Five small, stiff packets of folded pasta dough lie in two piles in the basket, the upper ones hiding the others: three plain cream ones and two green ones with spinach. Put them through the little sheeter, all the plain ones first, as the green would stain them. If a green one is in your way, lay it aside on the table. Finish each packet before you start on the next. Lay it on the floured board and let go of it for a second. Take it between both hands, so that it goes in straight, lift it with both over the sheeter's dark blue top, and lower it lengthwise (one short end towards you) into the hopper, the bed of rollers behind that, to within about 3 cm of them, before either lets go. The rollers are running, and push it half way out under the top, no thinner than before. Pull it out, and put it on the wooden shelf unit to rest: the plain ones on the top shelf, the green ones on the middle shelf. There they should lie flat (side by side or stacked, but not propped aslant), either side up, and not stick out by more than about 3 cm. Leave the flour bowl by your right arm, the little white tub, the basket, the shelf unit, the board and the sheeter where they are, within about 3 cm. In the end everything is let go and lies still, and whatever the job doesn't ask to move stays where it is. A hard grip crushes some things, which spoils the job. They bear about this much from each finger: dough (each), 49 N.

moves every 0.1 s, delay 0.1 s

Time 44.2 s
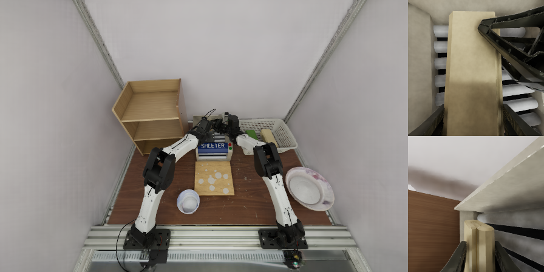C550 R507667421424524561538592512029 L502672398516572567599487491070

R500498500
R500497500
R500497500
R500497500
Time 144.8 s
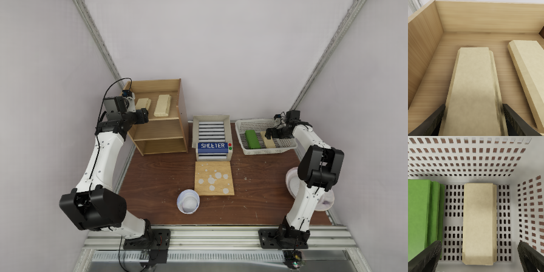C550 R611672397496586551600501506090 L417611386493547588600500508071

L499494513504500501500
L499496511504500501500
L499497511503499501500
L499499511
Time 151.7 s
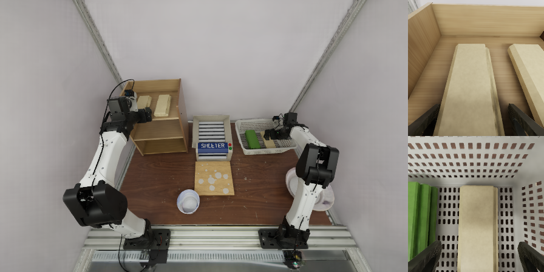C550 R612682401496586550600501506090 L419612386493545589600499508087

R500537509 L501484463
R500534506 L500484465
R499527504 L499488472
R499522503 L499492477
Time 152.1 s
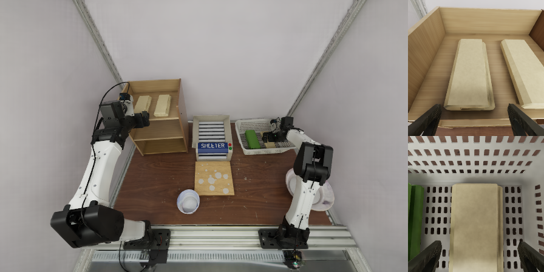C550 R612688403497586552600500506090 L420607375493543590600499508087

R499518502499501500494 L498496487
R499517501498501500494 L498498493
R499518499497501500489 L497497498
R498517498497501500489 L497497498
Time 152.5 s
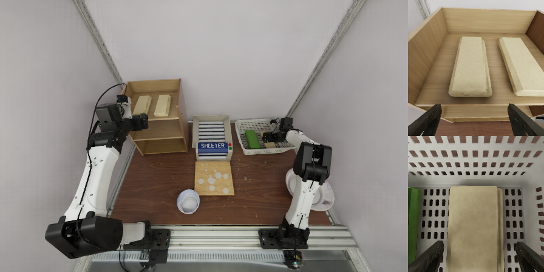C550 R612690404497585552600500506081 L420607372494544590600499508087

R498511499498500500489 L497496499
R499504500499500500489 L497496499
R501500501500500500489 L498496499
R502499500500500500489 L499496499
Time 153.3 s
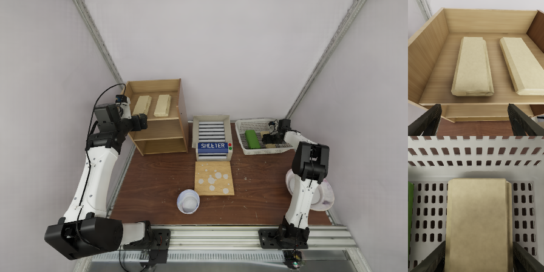C550 R611693403497586550600501506070 L419607371493543590600500508087

R501477504
R501467505
R501454505
R501442506504500499500
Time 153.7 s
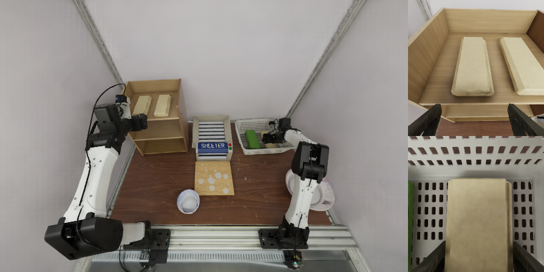C550 R611691402496589545600502505070 L419607371493543590600500508087

R501431509507500499500
R501427510509500499500
R501429510510500499500
R500431509510500499500
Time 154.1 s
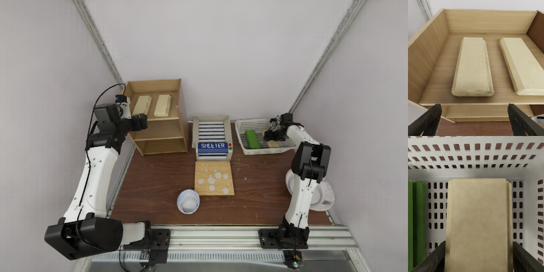C550 R612684402496590542600502505070 L419607371493543590600500508087

R500433508510500499500
R500434508511500499500
R500437509512499499500
R500443509511499499500
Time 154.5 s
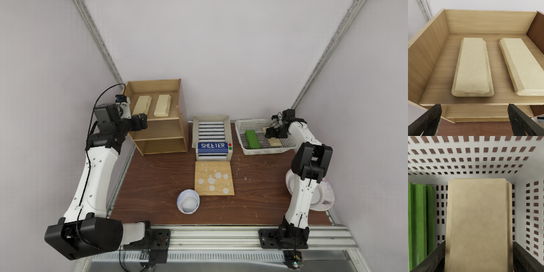C550 R612678401496591541600502505070 L419606371493543590600500508087

R500443509512499499500
R500442511513499499500
R501443511513499499500
R501442510513499499500
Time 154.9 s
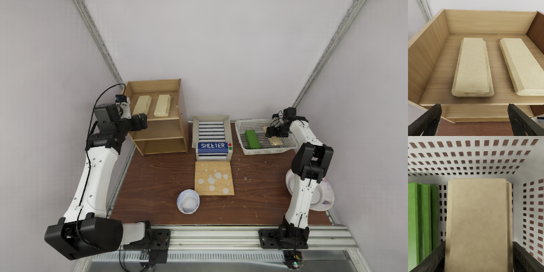C550 R612676401496591540600502505070 L419606371493543590600500508087

R501442511513499499500
R500446511513499499500
R499450510512499499500
R499454510512499499500
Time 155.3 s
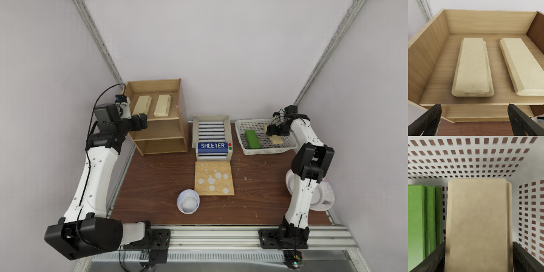C550 R612672401496591541600502505070 L419606371493543590600500508087

R500455510512499499500
R501454511513499499500
R501454511513499499500
R500457511512499499500
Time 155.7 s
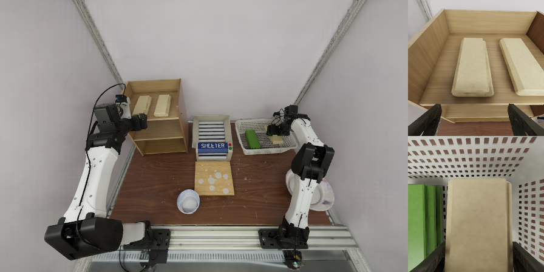C550 R612671401496591541600502505070 L419606371493543590600500508087

R499460509511499499500
R499467507509499499500
R499479504506499500500
R499493504503499500500
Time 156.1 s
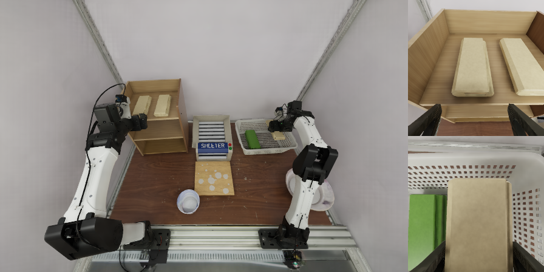C550 R612660403497587550600500505070 L419606371493543590600500508087

R499505502
R500510501
R501510501
R501510501
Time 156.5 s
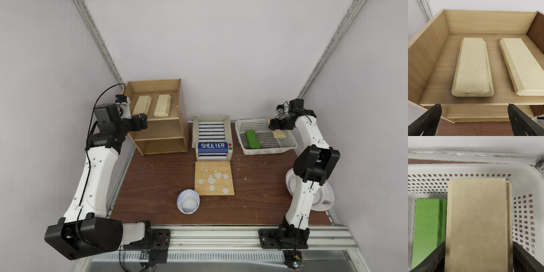C550 R612659404497586551600500505070 L419606371493543590600500508087

R500510501
R500510500
R500510500
R500510499
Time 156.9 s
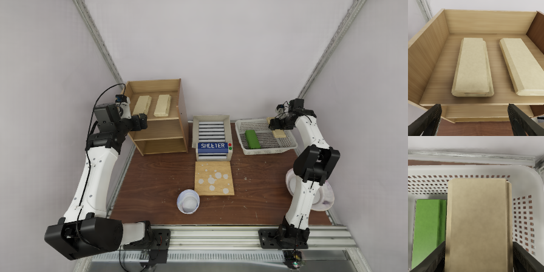C550 R612658404497585552600500505070 L419606371493543590600500508087

R500510499
R500510499
R500508499
R500507499
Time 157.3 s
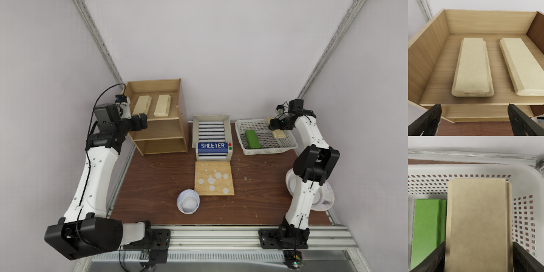C550 R612660404497586551600500506070 L419606371493543590600500508087

R500504499
hold
hold
hold
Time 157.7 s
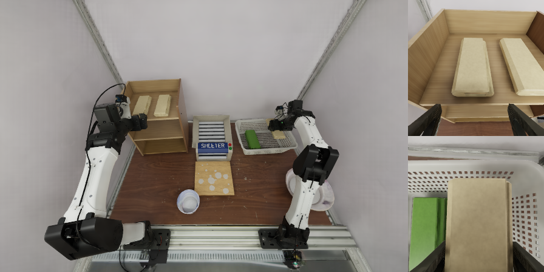C550 R612661404497586550600501506070 L419606371493543590600500508087

hold
R499493499
R498486498
R493479494500501500500
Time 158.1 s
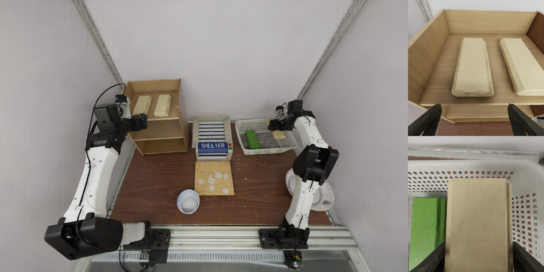C550 R612661404497587550600501506070 L419606371493543590600500508087

R489473489
R478475481500502500500
R469474472
R463473466501503500500
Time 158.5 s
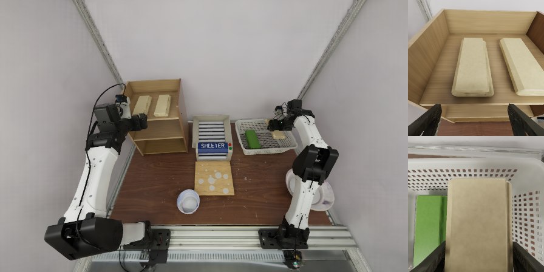C550 R607662400496589546600502506070 L419606371493543590600500508087

R463468467505503499500
R467466472508504499500
R470469474508505498500
R472473476507505498500
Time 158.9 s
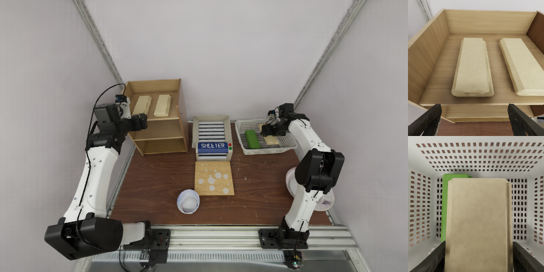C550 R594659389495589545600502507070 L419606371493543590600500508087

R471477476506506498500
R471479474506506499500
R471479472506506499500
R472479472506506499500
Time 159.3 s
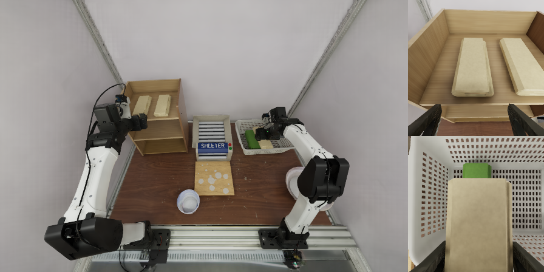C550 R582658380495589545600502507070 L419606371493543590600500508087

R473478473506506499500
R473479474506506499500
R473482473505506499500
R474484472505507499500
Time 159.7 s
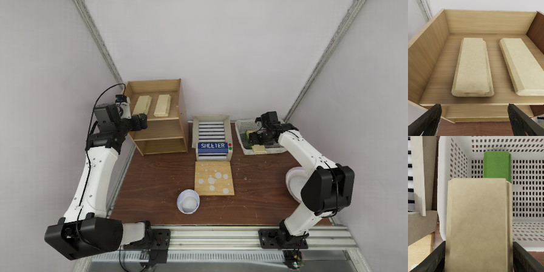C550 R570657371495589546600502507070 L419606371493543590600500508087

R475485472505507499500
R476485471505508498500
R476484472505508498500
R477485472505508498500
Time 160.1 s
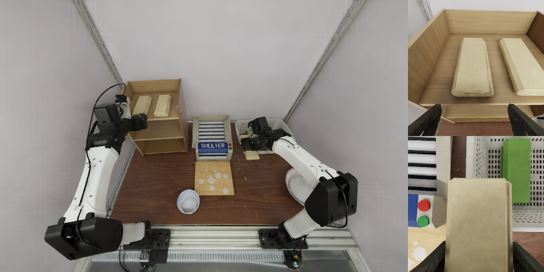C550 R558656362495588547600502507070 L419606371493543590600500508087

R478487470504508498500
R481491469503509498500
R482493468502509497500
R483498468502509497500
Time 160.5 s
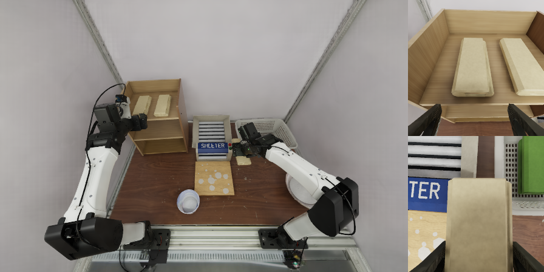C550 R546655353494588548600503507070 L419606371493543590600500508087

R484501469502509496500
R487507471503509496500 L503500496
R489510474504509496500 L505500492
R492516478504509496500 L510500484
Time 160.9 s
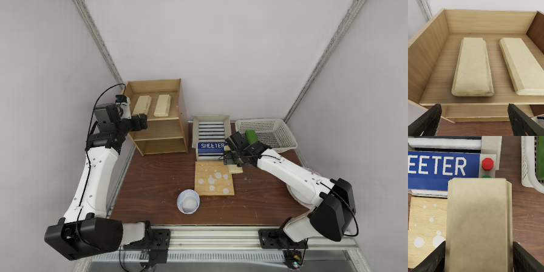C550 R535660343495589545600503507070 L419607370493543590600500508087

R492518482505509497500 L515499479
R492522488507509498500 L521502474
R493526491507508497500 L524506472498499500500
R495532495506508497500 L527514474495498500500
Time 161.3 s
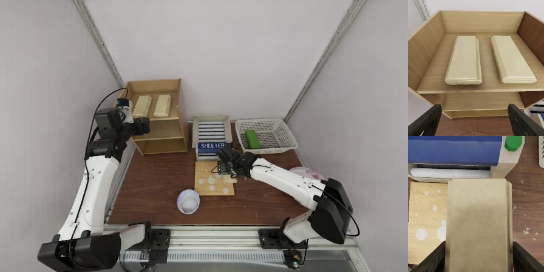C550 R529669335495589545600503505070 L427606363495541591600500506087

R496535497506507496500 L528520477493498499500
R498536499506507496500 L528527483491497499500
R499534500507506496500 L527532486490496499500
R501528503507506497500 L526532489490496500500
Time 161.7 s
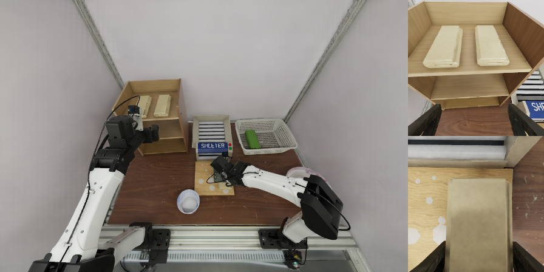C550 R525682331496590544600503504070 L439610356498545589600500503087

R503523506508506497500 L525532489490496500500
R506517508508506497500 L525530489491495500500
R508514508507505496500 L525529488491495500500
R509507507506505495500 L525529488491495501500
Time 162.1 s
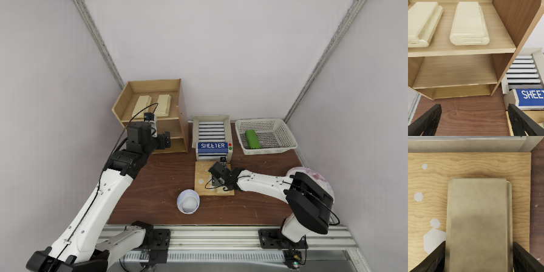C550 R524690331495589545600504503070 L451619353499552585600500501087

R510502506506505495500 L524530489491495501500
R511501505505504494521 L525533491491495501500
R512501504505504494521 L525536492490495502500
R514502502503504493514 L526536491489495502500
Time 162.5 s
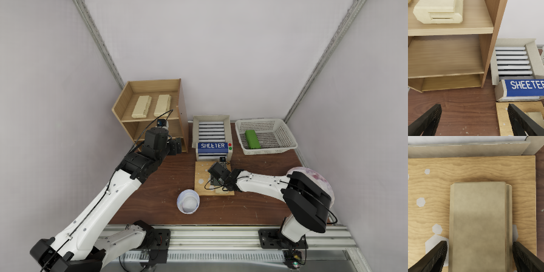C550 R522689334493587549600507502089 L462625349501557582600499500087

R517505497501504491500 L526535491490495502500
R516500495499503493500 L526534490490495502500
R514494494498502495500 L525533490490495502500
R511483495498501500500 L525534490490495503500
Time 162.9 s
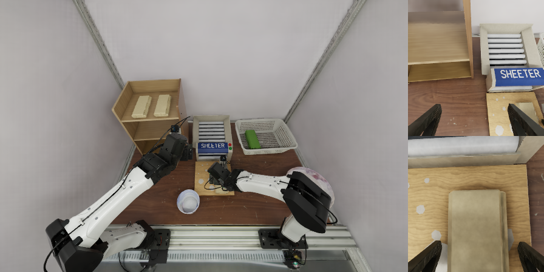C550 R524689334497586551600504500089 L474634346501564577600499499087

R508472497498501504500 L525532490491496503500
R509469502498501509494 L526529489492496502500
R510473504497500513494 L526526489493496502500
R516482508496499517489 L526526489493496502500
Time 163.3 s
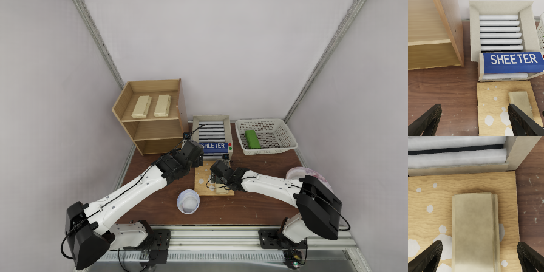C550 R526680335491584553599512498084 L484644342502571571600500498087

R518490509495498520489 L526525490493496502500
R516496509495496522489 L526525489494496502500
R511495510496494524489 L526525488494496502500
R506493511498493526489 L526526486494496503500
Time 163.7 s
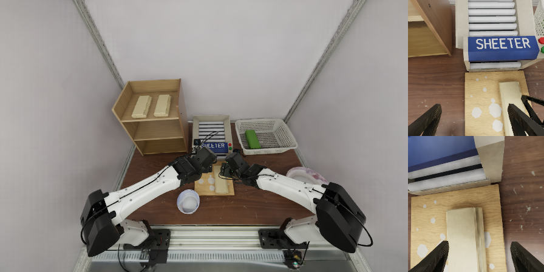C550 R535677340477583552595531493068 L495652337502575566600499498087

R503491511499493527489 L525526486494496503500
R501491511500492528489 L524527486494496503500
R500490510500492528492 L523527485494496503500
R499490508501492526500 L523527485495497503500
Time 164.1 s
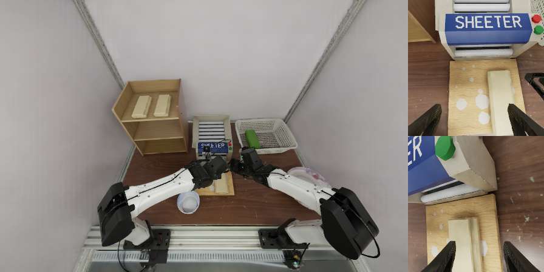C550 R540677344461577551586550491054 L504659333503579562600498497087

R497489507502492524500 L523528484495497504500
R493490502502492518500 L523528484495497504500
R491492499502493512500 L521526485495497504500
R491495497501494508500 L514521488496497504500
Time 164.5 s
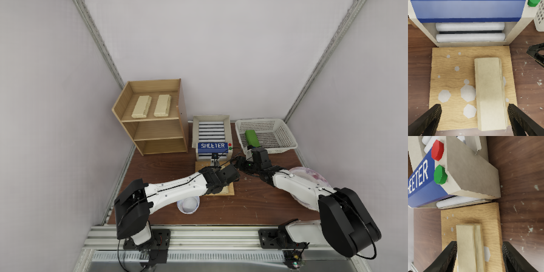C550 R541674347446567551575566494052 L515668327503582557600498497087

R494498496500495505500 L509518490496497504500
R496501496499496504500 L507516492496498504500
R497502495499497503500 L506516492496498504500
R498502496499497502500 L505515492496499504500
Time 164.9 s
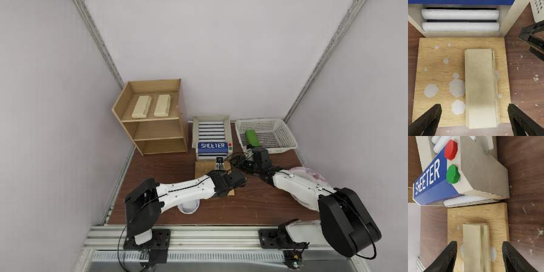C550 R540673347442564550573568497052 L519672324503583556600497499087

R499502498 L503514493496499505500
L502512494496499505500
L502512494497499505500
L501513493497499505500
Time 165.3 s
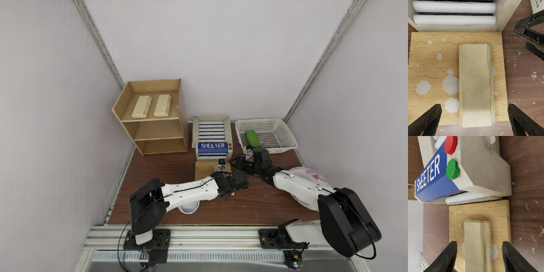C550 R539674346440564549572569497052 L522674323503584555600497499087

L501514493496500505500
L500513495497500505500
L498510497497499505500
L498508497498499505500
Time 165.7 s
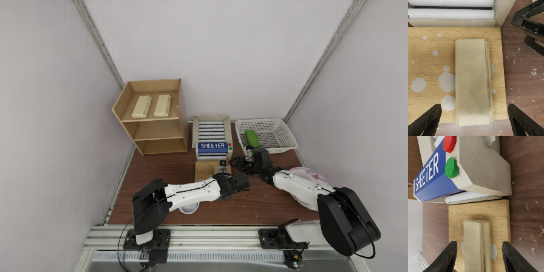C550 R539674346440564548572569497052 L522675322503584554600497499087

L498508497498499505500
L496508497498500506500
L495509498498500506500
L495507498498500505500
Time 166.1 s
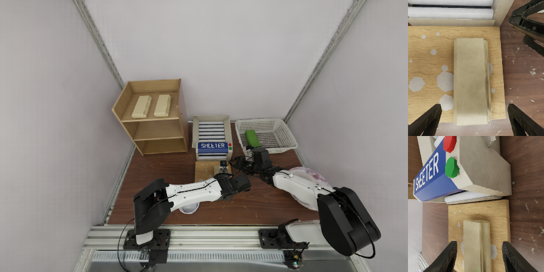C550 R539674346440564548572569498052 L523676322502585553600498499087

L496504499499500504500
L498501499
hold
hold
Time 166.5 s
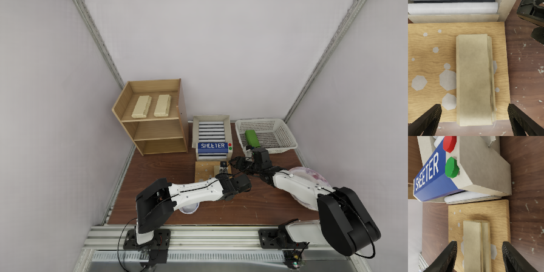C550 R539674346440564548572569498052 L522677321500585552600501499087

hold
hold
hold
hold
